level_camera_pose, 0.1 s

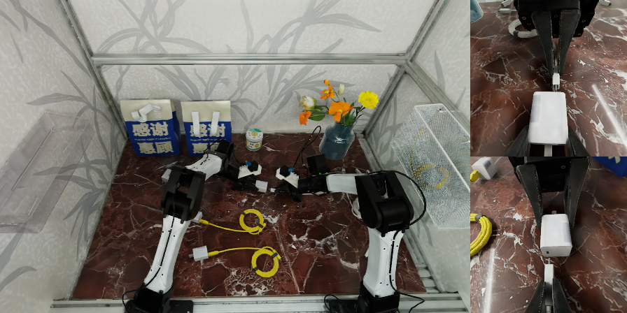R 173 852 528, -83 54 16, 22 6 97, 8. L 88 854 554, 86 48 -16, -18 0 -98, 35. Camera 875, 0 77 63, 100 -1 0
R543713382417554516522506597008 L522714388586548484482500402035

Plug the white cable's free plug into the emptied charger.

R543713381418554516522506597000 L522714388586548484482500402000
